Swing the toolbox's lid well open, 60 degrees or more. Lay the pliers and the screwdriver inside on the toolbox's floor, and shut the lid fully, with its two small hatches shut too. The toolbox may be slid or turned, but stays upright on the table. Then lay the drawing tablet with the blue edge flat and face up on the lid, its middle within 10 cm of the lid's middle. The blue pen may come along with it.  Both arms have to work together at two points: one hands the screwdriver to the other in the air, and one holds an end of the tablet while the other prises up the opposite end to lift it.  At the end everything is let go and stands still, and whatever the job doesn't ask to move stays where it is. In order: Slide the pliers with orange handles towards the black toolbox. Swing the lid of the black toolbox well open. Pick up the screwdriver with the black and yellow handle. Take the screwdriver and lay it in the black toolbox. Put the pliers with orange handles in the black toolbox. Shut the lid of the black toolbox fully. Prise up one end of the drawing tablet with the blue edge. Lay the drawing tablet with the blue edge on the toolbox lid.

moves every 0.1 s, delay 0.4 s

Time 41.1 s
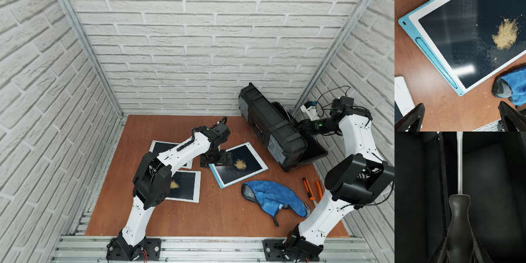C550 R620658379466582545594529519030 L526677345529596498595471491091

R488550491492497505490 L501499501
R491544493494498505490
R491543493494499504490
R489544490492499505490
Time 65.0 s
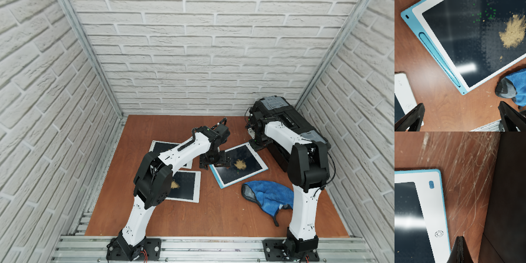C550 R588689378529594518589466532000 L525678344528596497596472493091

R502501496
hold
hold
hold
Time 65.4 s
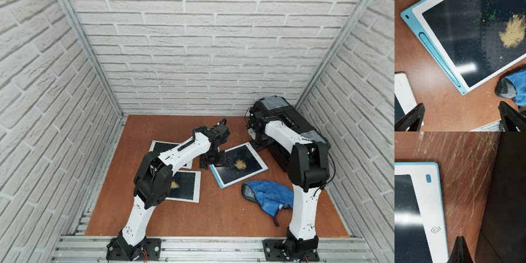C550 R590689377531594515587466535000 L525678344528596497596472493091

hold
hold
R499510502502501500500 L496499497501501499500
R499520503503502501500 L491498495
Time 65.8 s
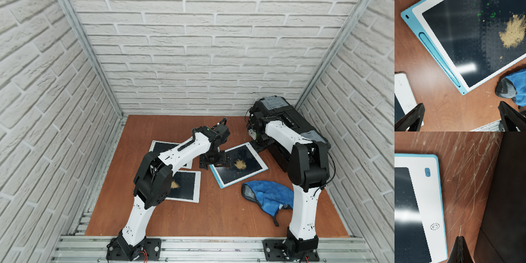C550 R590689376531594514587466536000 L525678344528596497596472493091

R499526500502502500500 L485497491
R499529498 L482490489502501499500
R498526497500502500500 L488486495503500498500
R498523496 L493486501504500497500
R499515497 L497491504503500497500
R499510497 L497494502
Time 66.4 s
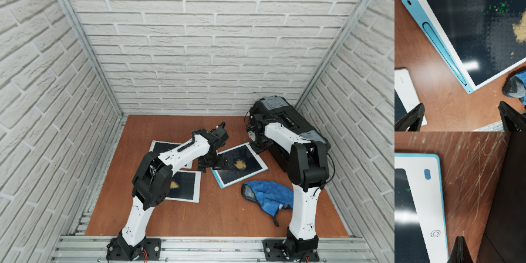C550 R590694376531594513587466536000 L521681340525597494596475493091

R492506494497501507500 L498493502
R483507489493501514500 L498493502
R478507487491501519500 L498493502
R475506487490500522500 L499494502
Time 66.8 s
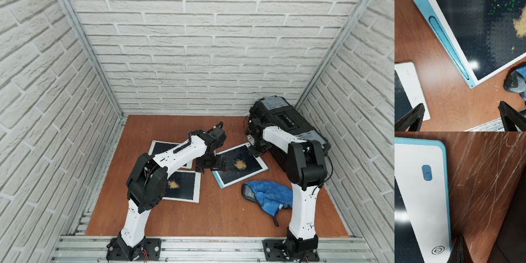C550 R591699375531594513587466536000 L520679340526596495596474493091

R474505486489500523500 L500497501
R473505484489500524500
R477504487490499520500
R480504489492499517500
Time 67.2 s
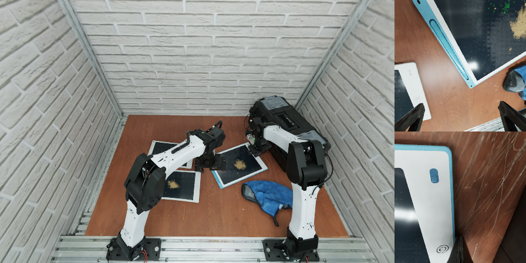C550 R588699375521597510591477535000 L520677341528596497596472492091

R483504491494499512500
R486504491495499509500
R490497489494499507500
R493492487493499506500
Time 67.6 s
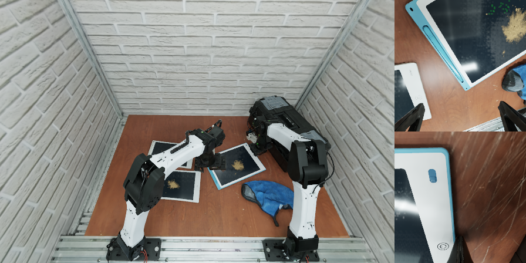C550 R585699373505600503594494535000 L520677341528596497596472492091

R496489487493499505500
R495491488495498504500
R497492492496499503500
R497492496498499503500
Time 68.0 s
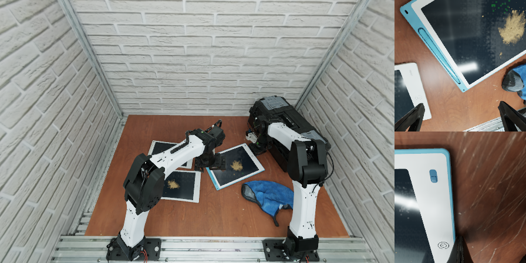C550 R583699373501600501594498535000 L520677341528596497596472492091

R498490500500500503500
R498491501501500503500
R498491500500500503500
R498490501501500503500
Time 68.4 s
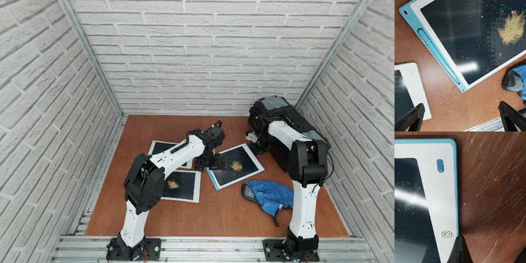C550 R583696371500600498593501536000 L520677341528596497596472492091

R497491500501500503500
R496494498
R496495497
R496495497
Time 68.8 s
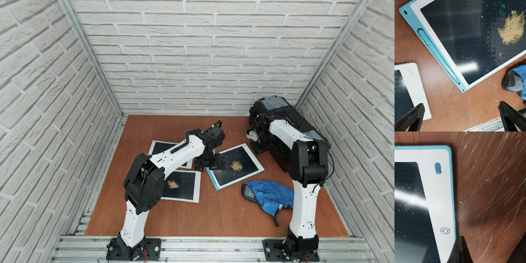C550 R584694373500600499593501536000 L520677341528596497596472492091

R496495497
R495495497
R496495498
R497495498
R498495499
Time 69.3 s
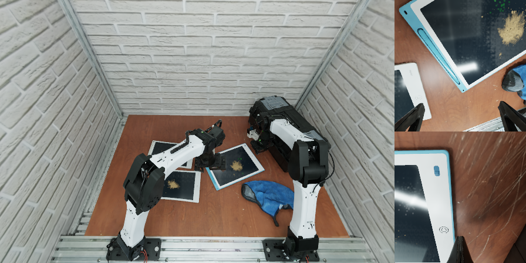C550 R584694373499600499593501535000 L520677341528596497596472492091

R499495499
R500496500
R500496500
R500497500
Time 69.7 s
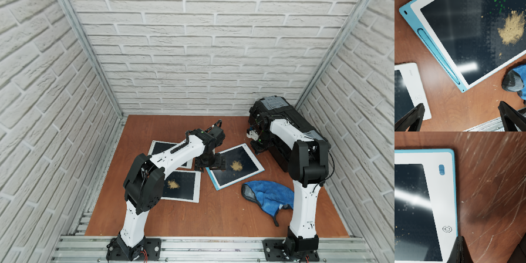C550 R583694372497600498593503536000 L520677341528596497596472492091

hold
hold
hold
hold
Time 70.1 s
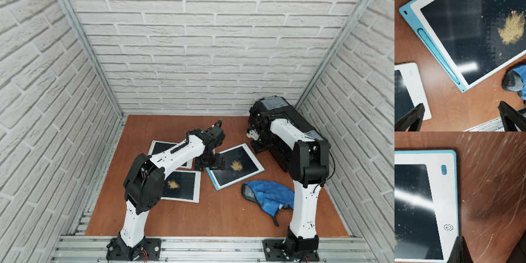C550 R583693372497600499593503536000 L520677341528596497596472492091

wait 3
R504505505503500494500 L503507506501493501500
R508510510506500489500 L507514512502486502500
R507514509506500490500 L510524515501481503500
R503515509506500492500 L511533516500479505500
R499514507504501495500 L511536513500481505500
R498513505503501497500 L510532512500483505500
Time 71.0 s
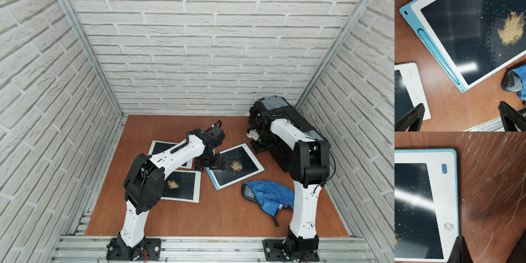C550 R584694372499600499593501536000 L520677342528596499596472496091

R498510505503501498500 L507522510501487503500
R498508504 L506517509501492502500
R498505504 L506515507502495501500
R499505504 L505513505502497501500
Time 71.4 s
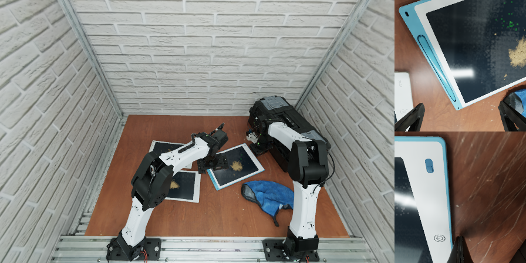C550 R585699372505600501593495537000 L523687345523597502596477513091

R499505503 L503515503
R499505503 L501516502
R499505503 L499517501
R499505503 L497520499499499503500
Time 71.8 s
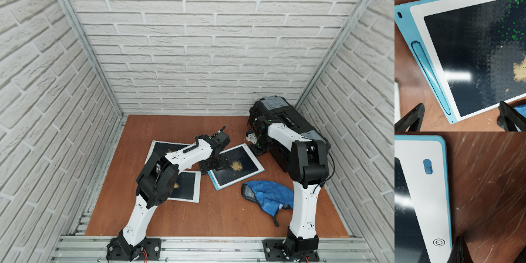C550 R585699372505600502593495537000 L525691347523597504595477519091

R499505503 L495521497498500504500
R499505503 L493523495498500505500
R499505503 L493520495498500504500
R499504503 L494517495498500504500
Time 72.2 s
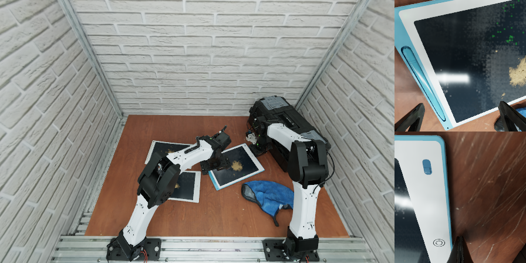C550 R585699372506600502593493536000 L526691348524597505595475519091

R499504503 L495514496499500503500
R499505503 L495513497499500503500
R499505503 L495513497499500503500
R499505503 L495512496499500503500
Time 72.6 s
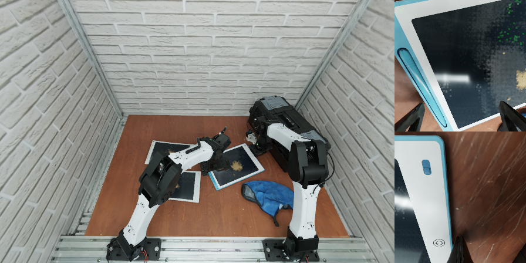C550 R585699372507600502593493536000 L526694347523597504595476519091

R499504503 L495511497499500503500
R499504503 L497507498
R499505502 L497506498
R499504502 L498506498
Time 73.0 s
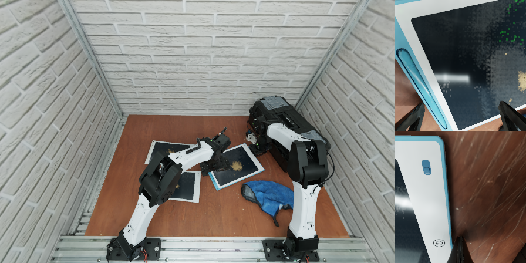C550 R585699372507600502593493536000 L526695347523597504595477519091

R499504502 L498506498
R500504502 L497506498
R500504502 L498505498
R500504502 L498505498
